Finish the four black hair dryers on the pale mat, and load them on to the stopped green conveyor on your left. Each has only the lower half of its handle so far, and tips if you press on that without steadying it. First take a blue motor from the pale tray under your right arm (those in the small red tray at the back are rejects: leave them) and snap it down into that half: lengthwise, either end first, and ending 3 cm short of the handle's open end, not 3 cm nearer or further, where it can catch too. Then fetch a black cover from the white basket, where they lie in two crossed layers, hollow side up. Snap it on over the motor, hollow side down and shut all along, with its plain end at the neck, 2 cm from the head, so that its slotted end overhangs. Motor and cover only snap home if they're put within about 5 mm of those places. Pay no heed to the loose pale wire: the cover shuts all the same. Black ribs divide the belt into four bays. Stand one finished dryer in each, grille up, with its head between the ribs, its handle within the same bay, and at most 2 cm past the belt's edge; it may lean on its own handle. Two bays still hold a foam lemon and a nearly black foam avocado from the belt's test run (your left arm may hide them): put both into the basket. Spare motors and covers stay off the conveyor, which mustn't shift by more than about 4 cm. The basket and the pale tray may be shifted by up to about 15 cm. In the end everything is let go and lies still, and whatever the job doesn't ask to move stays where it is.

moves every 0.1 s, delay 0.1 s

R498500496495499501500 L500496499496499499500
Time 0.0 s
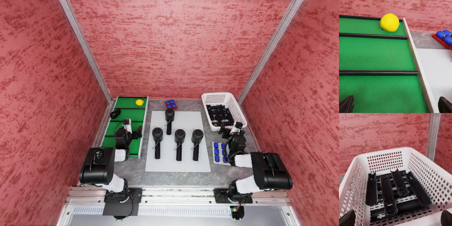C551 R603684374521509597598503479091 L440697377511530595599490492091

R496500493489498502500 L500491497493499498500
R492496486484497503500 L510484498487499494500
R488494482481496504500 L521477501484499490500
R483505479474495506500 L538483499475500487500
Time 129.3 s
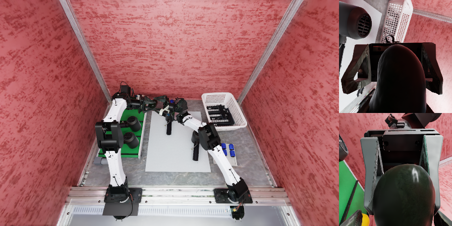C551 R476667402403474506526407528075 L476667396593532519526408529044

R498497498
R498496498
R498496498502500500460
R498497498502500500460
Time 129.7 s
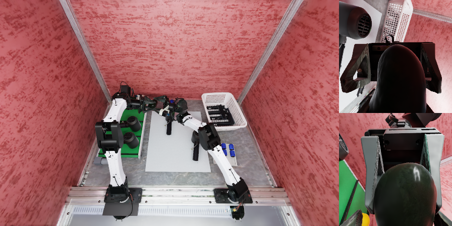C551 R476667402403475506526407527066 L476667396593532519526408529044

R499498498501500500471
R499500497500499500489
R499500497500499500489 L501500498500501499532
R499500497500499500489 L501501496499501499532
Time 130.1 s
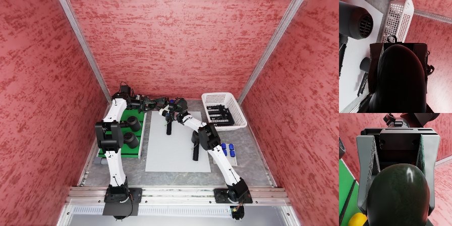C551 R476666403404474506527407526039 L475667396592533519527408530049

R500499496501499500490 L490498495500501500523
R502497497502499501490 L480495495501501501500
R516496499500499501490 L469496501507501506500
R529495500499500501490 L465504508512501511500
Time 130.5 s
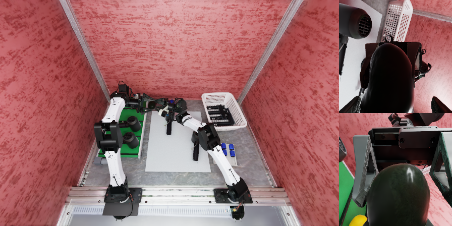C551 R475666401404473505528407525039 L470663396592534521529407524076

R548500510485505499490 L468517517520504518500
R564491519475512498490 L473524523525506525500
R578473527466519499490 L473532527529508530500
R584460532461525500490 L471538530530509534500
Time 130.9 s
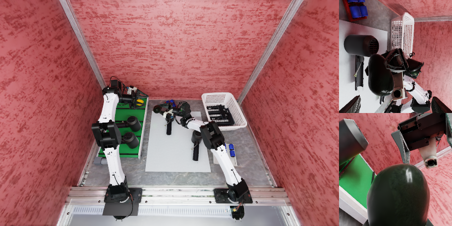C551 R489677404403485519522415548039 L461662405585543530547412496076

R583462533458528501490 L467543534531510536500
R581474532454529501490 L462545539533510538500
R581490531451531501490 L459553542532510539500
R584500529448532502490 L458558544532510539500
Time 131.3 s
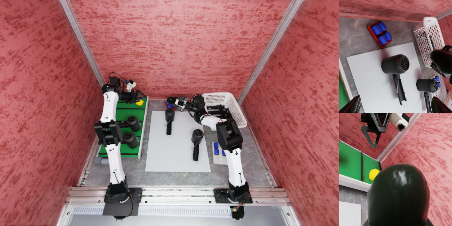C551 R513666414412499548538439569039 L451668415571558540570439463076

R587500524449534503490 L458560548532509539500
R589496519451535504490 L458563550531508538500
R591492511454537504490 L462562545526507533500
R591488505456538504490 L467556539522505528500
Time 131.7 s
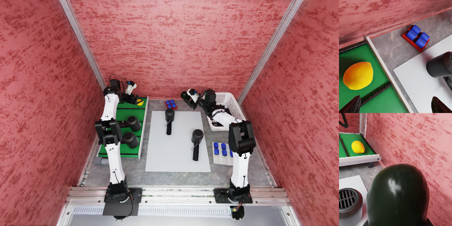C551 R538669423433529569564475573039 L441681427555565553580479443076

R592493498457539504490 L477542527514503519500
R592501493457539504490 L486529517508501511500
R591511492460539504490 L492519511504500506500
R589520494462539503490 L494518506501500503500
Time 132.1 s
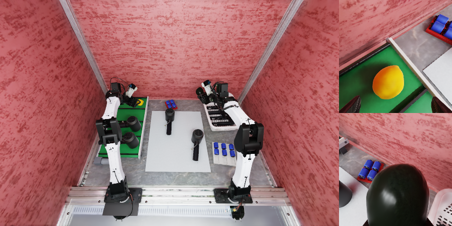C551 R565665426460555573588500548039 L437686433548564560579499439076

R578545504466534503490 L496520503
R568564511469530503490 L496521502497499502500
R553578517476523503490 L497521501497499501500
R542578522483519502490 L498517500497499500500
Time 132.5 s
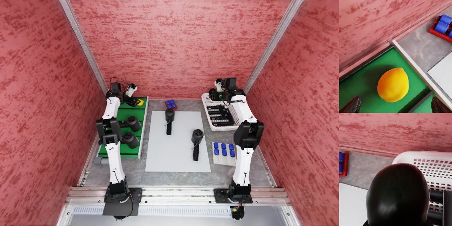C551 R587680432480575563598511518039 L436689433546565560579500439076

R529565520491513502490 L499510499
R521551518497509501490
R514531513502506501490 L500496501
R512520511505504501490 L501495500
